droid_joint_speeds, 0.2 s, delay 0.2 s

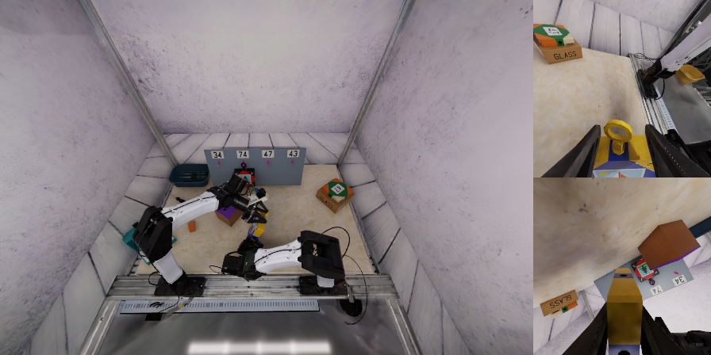R joints 85 100 57 -34 59 -73, 176 2 109, 87 3 -50, 23 86 46, 30. L joints -38 100 74 -29 56 29, 239 -56 202, -25 -85 -46, -95 11 31, 56. Camera -142 -67 893, 66 0 -75, 0 -100 0

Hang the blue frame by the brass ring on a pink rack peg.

[0.00, 0.00, 0.00, 0.00, 0.00, 0.00, 1.00, 0.00, -0.01, -0.02, 0.02, 0.00, -0.01, 0.35]
